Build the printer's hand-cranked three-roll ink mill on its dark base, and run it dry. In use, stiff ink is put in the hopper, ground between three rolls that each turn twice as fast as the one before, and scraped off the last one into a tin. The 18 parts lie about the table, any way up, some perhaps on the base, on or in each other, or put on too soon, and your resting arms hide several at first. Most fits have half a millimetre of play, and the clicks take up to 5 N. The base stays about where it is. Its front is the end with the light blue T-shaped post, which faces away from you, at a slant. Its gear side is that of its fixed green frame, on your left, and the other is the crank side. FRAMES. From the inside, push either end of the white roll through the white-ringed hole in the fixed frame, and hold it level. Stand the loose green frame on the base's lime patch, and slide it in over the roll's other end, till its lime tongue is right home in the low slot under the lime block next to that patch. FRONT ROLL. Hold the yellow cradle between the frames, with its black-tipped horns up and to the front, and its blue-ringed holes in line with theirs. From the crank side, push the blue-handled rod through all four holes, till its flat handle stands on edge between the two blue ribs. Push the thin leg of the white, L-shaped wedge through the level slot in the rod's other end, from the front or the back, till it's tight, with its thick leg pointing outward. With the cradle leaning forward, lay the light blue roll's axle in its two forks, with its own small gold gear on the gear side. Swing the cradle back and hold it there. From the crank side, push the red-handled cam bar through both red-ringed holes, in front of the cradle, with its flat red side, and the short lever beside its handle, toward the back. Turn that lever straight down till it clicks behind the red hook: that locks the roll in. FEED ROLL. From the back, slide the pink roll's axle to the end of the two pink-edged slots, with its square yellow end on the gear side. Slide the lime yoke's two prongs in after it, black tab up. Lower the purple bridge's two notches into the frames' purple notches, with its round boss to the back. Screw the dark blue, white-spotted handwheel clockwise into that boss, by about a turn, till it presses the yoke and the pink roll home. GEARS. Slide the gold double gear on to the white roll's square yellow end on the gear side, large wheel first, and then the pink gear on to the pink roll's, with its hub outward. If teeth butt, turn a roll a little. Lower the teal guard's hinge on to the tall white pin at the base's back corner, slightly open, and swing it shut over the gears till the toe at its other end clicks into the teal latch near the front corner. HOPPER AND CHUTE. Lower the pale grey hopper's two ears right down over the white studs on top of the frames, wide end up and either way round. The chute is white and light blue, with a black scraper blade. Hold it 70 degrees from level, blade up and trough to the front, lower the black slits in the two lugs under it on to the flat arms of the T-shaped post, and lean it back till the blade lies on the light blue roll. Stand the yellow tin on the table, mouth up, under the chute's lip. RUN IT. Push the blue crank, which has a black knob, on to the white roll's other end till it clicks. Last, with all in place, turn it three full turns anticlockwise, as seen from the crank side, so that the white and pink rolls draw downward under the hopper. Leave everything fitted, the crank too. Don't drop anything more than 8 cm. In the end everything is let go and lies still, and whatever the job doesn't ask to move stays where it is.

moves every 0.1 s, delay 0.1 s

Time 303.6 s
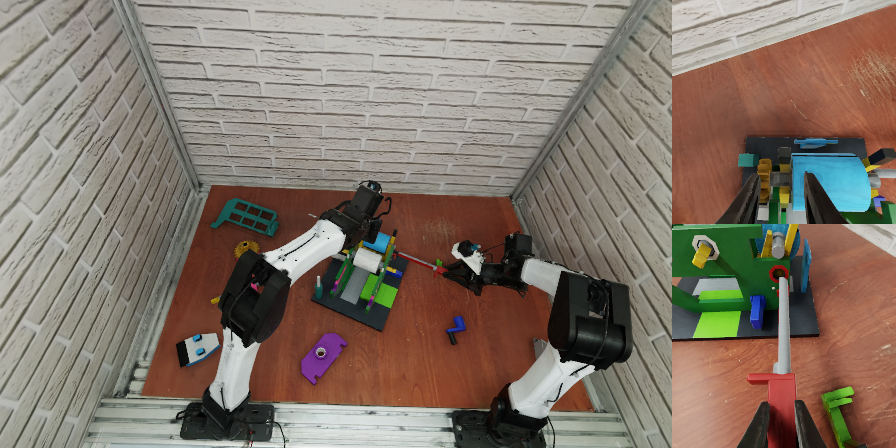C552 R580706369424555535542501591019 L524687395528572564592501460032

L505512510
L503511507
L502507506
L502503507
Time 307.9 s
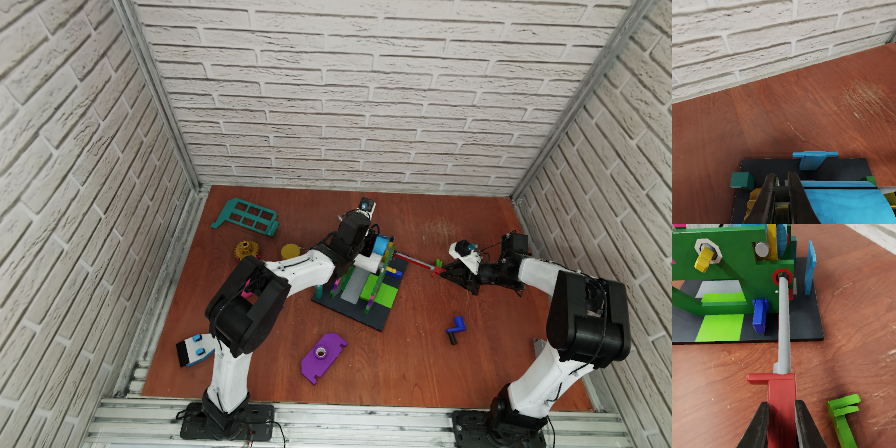C552 R578706369423554534541502591020 L524691394537548580591500458010

R499500502 L496500498
R499500502 L496500498
L496500498
L496500498
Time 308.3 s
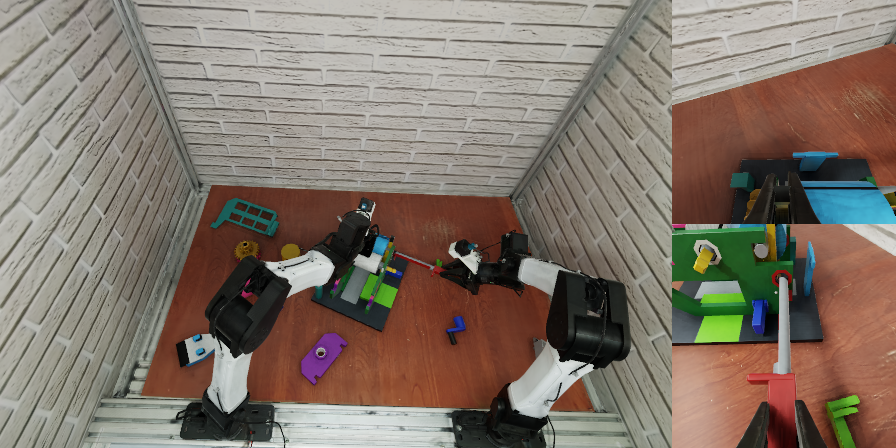C552 R578706369423554534541502591020 L524691394537547580591500458010

L497500498
L497500499
L497500499
L497500499
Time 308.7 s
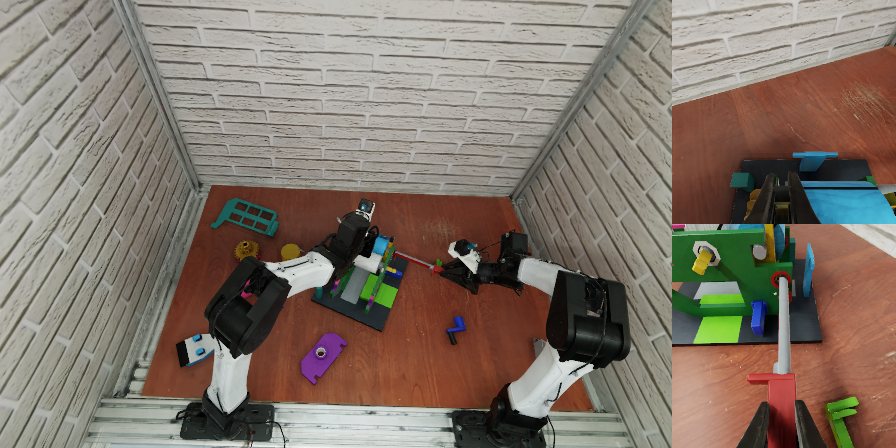C552 R577706370423554534541502591020 L524691393537546580591500458010

L497501499
L498500499
L498500499
L498501500
L498501499
L498501499
L498501499
hold
R498501500
R496501501
R495501502
R495501502
R497501502
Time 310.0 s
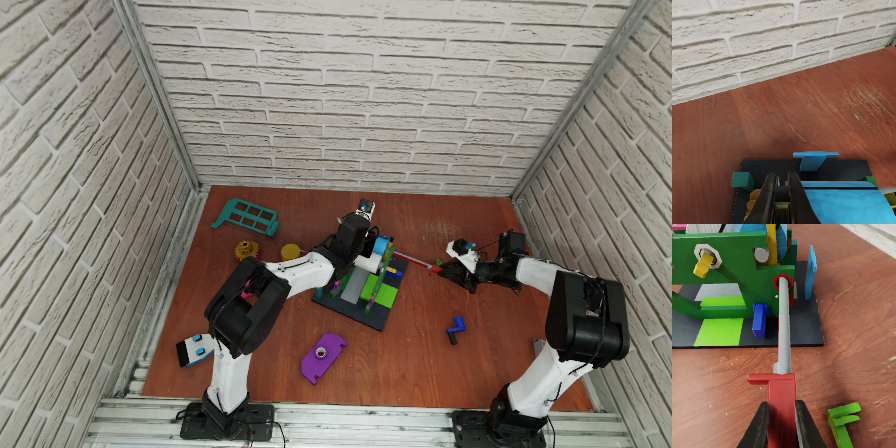C552 R576706370423554534541502591020 L524690393537546581591500459010

R497501501
hold
hold
hold
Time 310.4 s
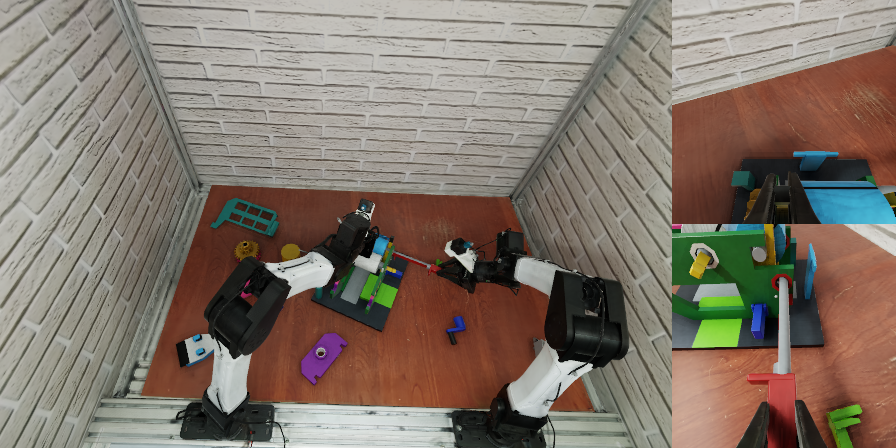C552 R575706370423555534541502591020 L524690393537547581591500459010

hold
R498501501
R496501502
R494501503
R493500504
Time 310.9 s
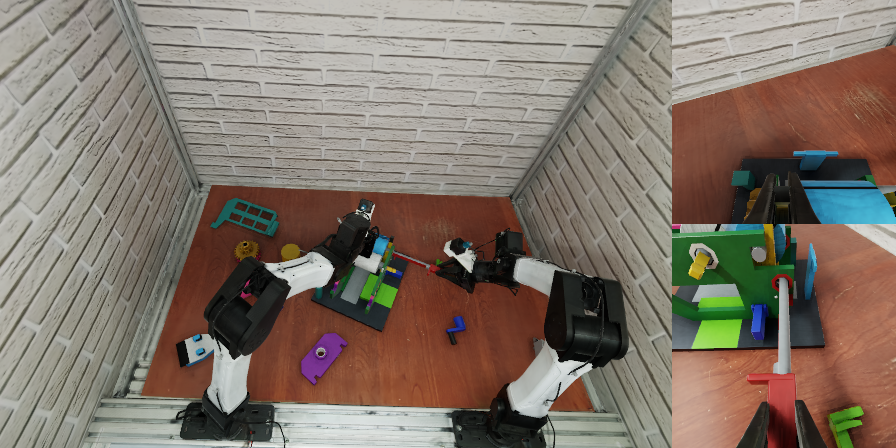C552 R575706370423555534541502591020 L524690393536547581591500459010

R493501504501500500490
R494501503
R496501502
R498501501
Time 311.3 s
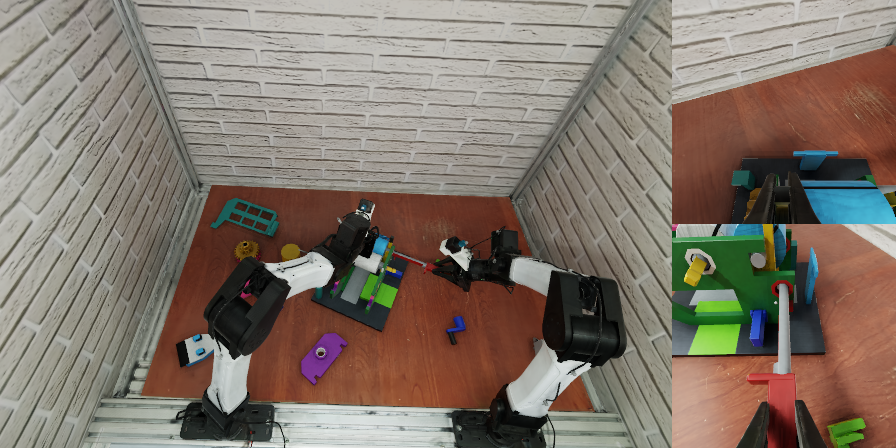C552 R572706372424555534541501591020 L524690393536547581591500459010

hold
hold
hold
R491501504
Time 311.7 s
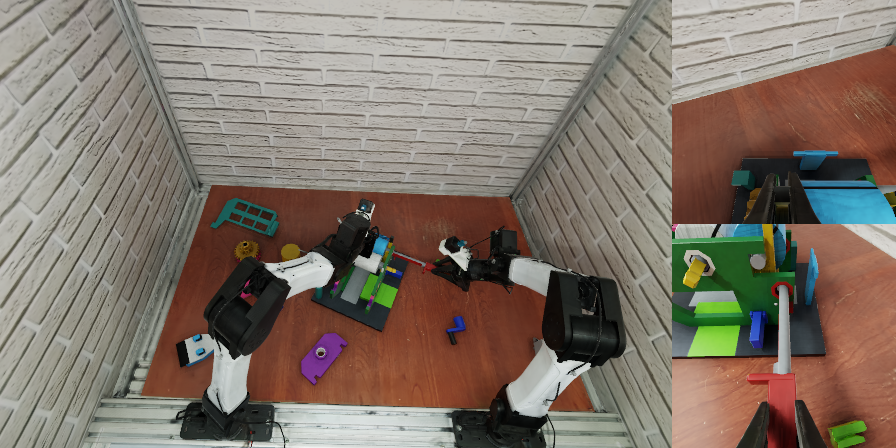C552 R572706372424555534541501591020 L524690393536547581591500459010

R482500508
R475500512
R473500513
R473500513
